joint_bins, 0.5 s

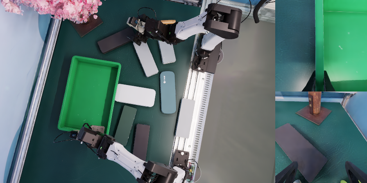R joints 3 85 25 28 13 1, 370 -333 76, 82 -21 -53, -19 -98 10, 92. L joints -13 113 75 -24 -5 -15, 455 216 52, 47 -2 -88, 5 -100 5, 12. Camera 250 88 1191, 3 -10 -99, -98 -22 0

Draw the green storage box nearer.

128 128 128 128 128 128 255 128 130 134 123 126 124 88
